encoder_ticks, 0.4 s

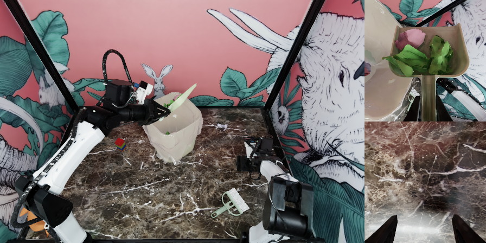R joints -14 90 47 -21 -11 -12, 345 -358 49, 47 8 -88, 3 -100 -8, 74. L joints -27 99 107 -38 35 -44, 383 -1 362, 35 -84 -42, -26 -51 82, 18. Camera -104 -57 912, 63 -1 -78, -1 -100 0
1890,3068,2586,1811,1921,1913,74,1743,3177,3261,1617,2448,1548,18

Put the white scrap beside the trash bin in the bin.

1901,3226,2778,1823,1803,1771,74,1755,3170,3276,1629,2463,1122,5
